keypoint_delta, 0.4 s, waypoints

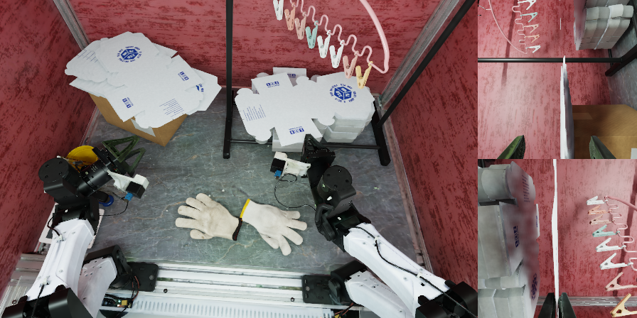R 193 603 413, -10 3 99, 0 -100 3, 2. L -252 598 385, 70 0 72, 0 100 0, 53. Camera 853, 1 86 50, 100 -1 0

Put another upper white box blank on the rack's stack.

R473516548574495496574504495 L514512544493498510495489501
